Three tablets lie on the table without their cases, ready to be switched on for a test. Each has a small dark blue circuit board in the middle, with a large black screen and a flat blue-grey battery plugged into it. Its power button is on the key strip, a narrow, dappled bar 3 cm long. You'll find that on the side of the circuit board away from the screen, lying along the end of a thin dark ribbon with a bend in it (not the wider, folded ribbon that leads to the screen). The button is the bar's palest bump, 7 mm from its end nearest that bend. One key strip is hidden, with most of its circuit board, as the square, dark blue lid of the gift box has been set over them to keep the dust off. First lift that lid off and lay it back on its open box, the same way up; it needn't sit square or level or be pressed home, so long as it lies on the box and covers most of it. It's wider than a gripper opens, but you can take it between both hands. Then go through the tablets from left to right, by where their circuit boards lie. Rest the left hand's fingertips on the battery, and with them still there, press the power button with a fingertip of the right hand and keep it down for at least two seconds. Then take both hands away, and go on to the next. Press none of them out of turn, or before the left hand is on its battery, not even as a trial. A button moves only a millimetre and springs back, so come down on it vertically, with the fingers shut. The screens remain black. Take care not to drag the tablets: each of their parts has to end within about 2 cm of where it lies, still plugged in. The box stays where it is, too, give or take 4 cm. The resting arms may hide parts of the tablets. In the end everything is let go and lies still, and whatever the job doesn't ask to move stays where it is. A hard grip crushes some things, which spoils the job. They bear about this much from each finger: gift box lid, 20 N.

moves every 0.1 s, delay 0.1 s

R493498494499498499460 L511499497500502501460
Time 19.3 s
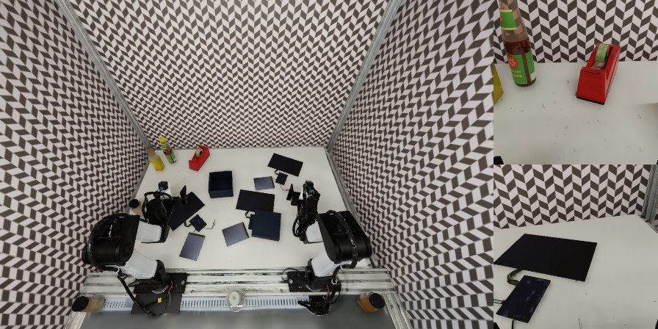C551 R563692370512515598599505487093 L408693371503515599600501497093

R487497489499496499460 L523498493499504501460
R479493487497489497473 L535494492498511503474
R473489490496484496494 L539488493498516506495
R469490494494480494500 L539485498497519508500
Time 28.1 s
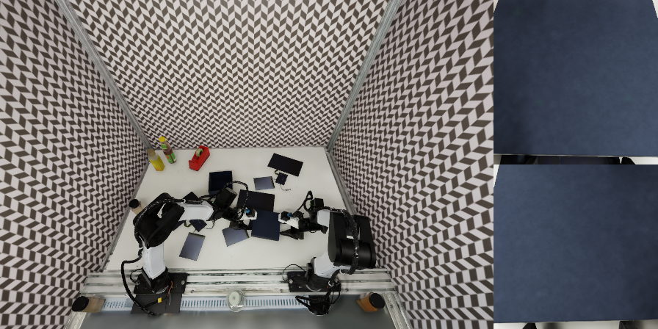C551 R535718328423563511518504598049 L501719334576564489483504402050

R496497502 L510493503502501498500
R496497502 L510493503502501498500
R496497502 L511493503503501498500
R496497502 L510493503502501498500
R492489500502498504500 L516478500505504493500
R489482497502497508500 L521464497507507489500
R487476495502496510500 L525454495509509485500
R486467499501497510500 L521445496508510486500
R484459503500498510500 L518436497507510486500
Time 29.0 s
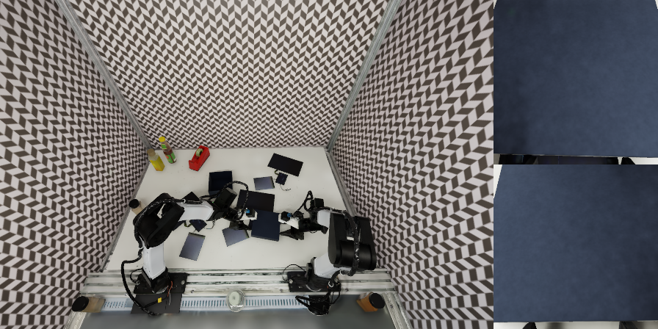C551 R535716327423563510517505598049 L501719333576564489482504402050

R477451513501498509500 L508427504506510486500
R470448521502498508500 L500423510506510485500
R464448526502498507500 L494424513505510485500
R463451527501497506500 L491426512504509486500
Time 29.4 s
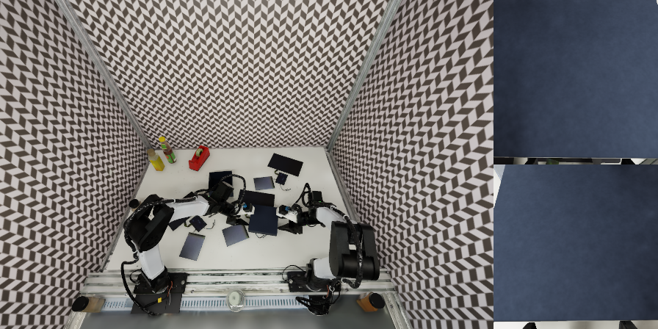C551 R530705333423563510516503599049 L496708338576564490483505402050

R463459528501497505500 L492431511504509486500
R463465530501497505500 L492434510504510486500
R468475526501498504500 L497441505504510486500
R467477528503498504500 L498448507504510486500
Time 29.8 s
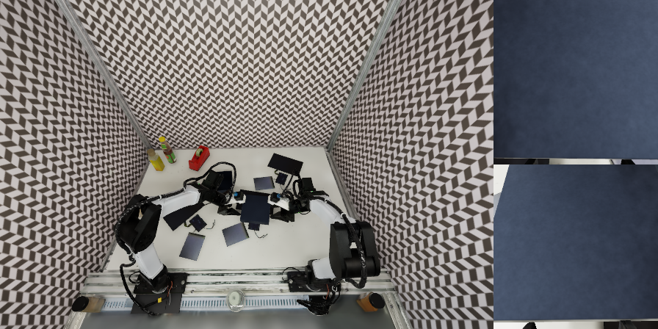C551 R521697341422562508513505599049 L487700346576565491486503401050

R465476531505497504500 L497455508503510485500
R464474533507497504500 L497458510502510485500
R460474536508497504500 L495461513501509485500
R458475536508497504500 L494465513500509486500
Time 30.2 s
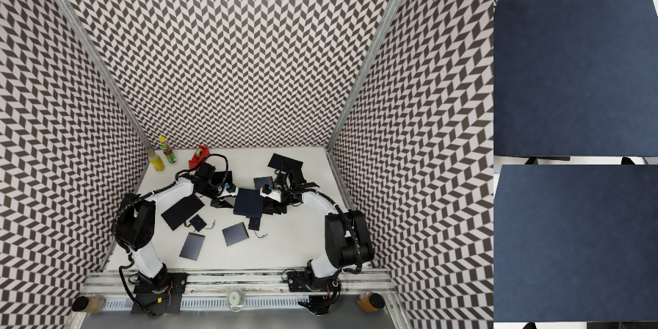C551 R513694348422563506512506599049 L479695352576564493486505401050

R459477534508496505500 L496467510500509486500
R457478534509496505500 L495468511500508485500
R455479534509495505500 L495469512500508485500
R457479532509495505500 L497470509499507485500
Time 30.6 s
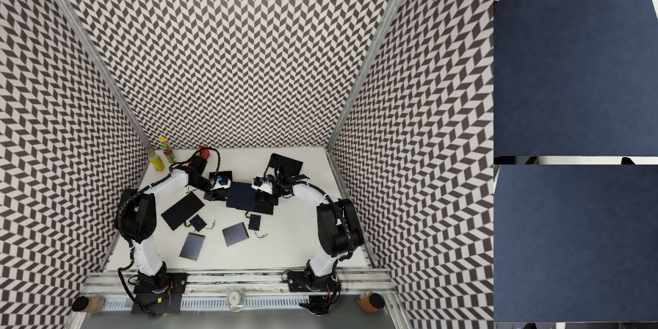C551 R504693356423563504511507599049 L470694360576565493487504401050

R454479533510495506500 L496471511499507485500
R452480532509495506500 L495471511499506485500
R454480530510495506500 L498471509499506484500
R452481529508495505500 L497472511499506484500
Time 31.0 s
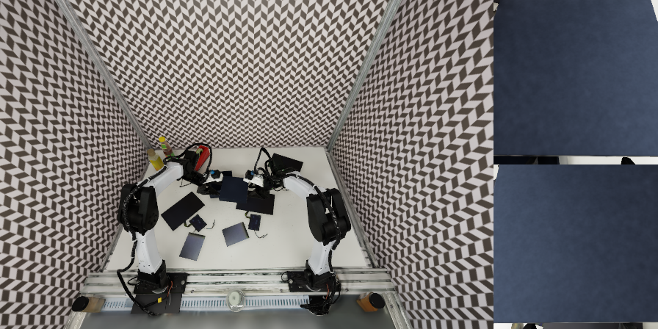C551 R495693365423563503509507599049 L461694369576565495489505401050

R451483527506495504500 L496471513498506484500
R455483523506495504500 L501471510498505484500
R456484519505494504500 L502472506497505484500
R458484514505494504500 L506472503497505484500
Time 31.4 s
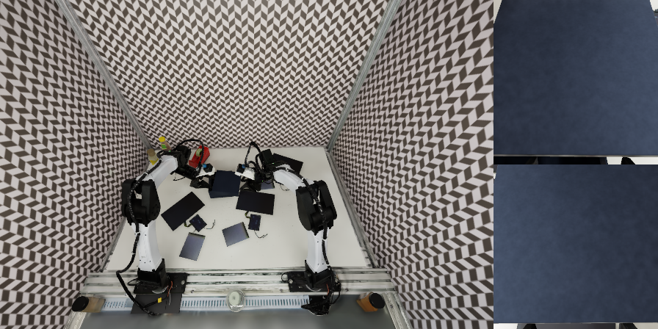C551 R488694373423564502508506599049 L454694376576565496490505401050

R458482515506494505500 L506472506498504484500
R459482513507494505500 L509474503497504484500
R465482506506494505500 L514474497497504484500
R467481505507495505500 L517474497497504484500
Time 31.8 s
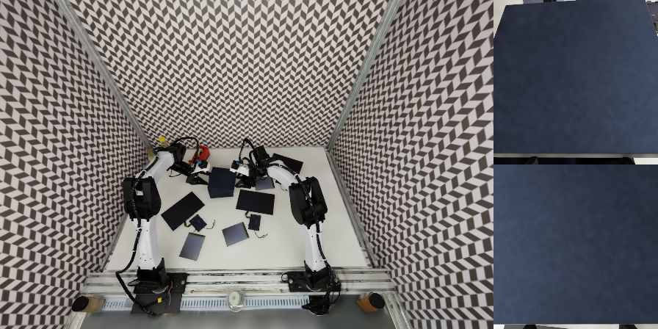C551 R481694378424564501507508599049 L447693381577564496490506401050

R468480504507494506500 L518474497497504485500
R467479506508494506500 L518474498498503485500
R466479505509494507500 L518476498498503485500
R466479503509494507500 L518476497497502485500
